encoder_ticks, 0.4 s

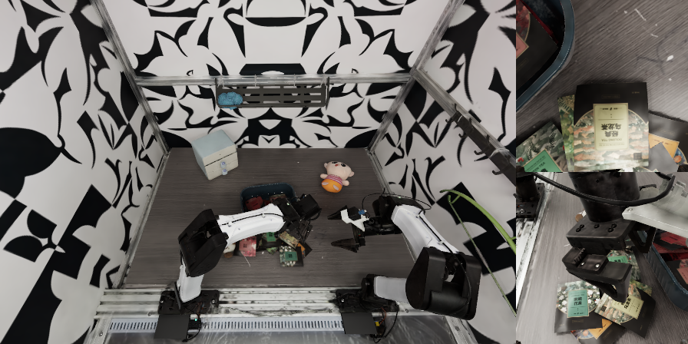R joints -13 74 48 -80 -66 -109, 183 -187 184, 7 91 -40, 100 -8 0, 86. L joints -61 109 86 -47 -11 -25, 237 -61 104, 33 -18 -93, -56 -83 -4, 86. Camera -124 71 883, 63 -1 -78, -1 -100 0
1906,2896,2591,1132,1300,807,86,1349,3293,3025,1519,1921,1765,86

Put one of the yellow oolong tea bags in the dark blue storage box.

1906,2896,2591,1132,1300,807,88,1349,3320,2909,1755,1880,1764,88
